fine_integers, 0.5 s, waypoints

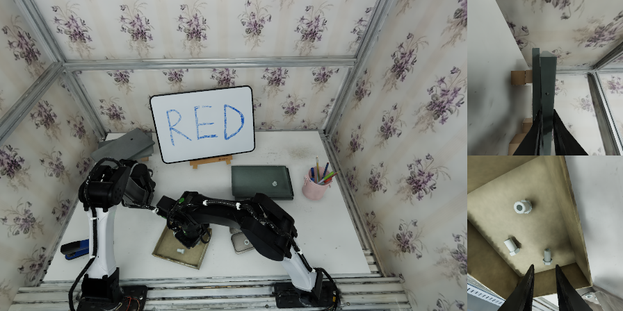R 171 59 42, 1 3 -100, 78 -63 -1, 27. L 500 389 73, 68 73 -1, 2 -1 100, 12. Camera -146 -66 863, 65 -2 -76, -2 -100 0
17078,5892,4217,-28156,-13393,-430,2746,49971,38913,7258,7280,17902,17873,1236

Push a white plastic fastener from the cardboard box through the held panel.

16859,5178,1885,-28396,-13666,249,2810,49905,38944,11148,6984,17260,18339,0
